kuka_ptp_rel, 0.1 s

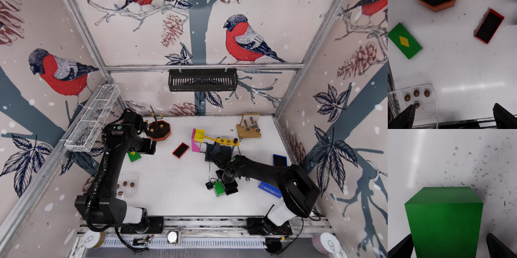R joints 44 92 54 -50 -4 -67, 186 -109 44, -2 9 -100, 94 35 2, 84. L joints -1 82 89 -82 2 5, 286 292 247, 28 -3 -96, -10 -99 0, 90. Camera -121 34 899, 64 2 -77, 1 -100 -2

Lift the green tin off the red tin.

R: PTP_REL {A1 -0.04, A2 0.00, A3 0.01, A4 -0.17, A5 -0.05, A6 -0.05}
R: GRIP(83.3)
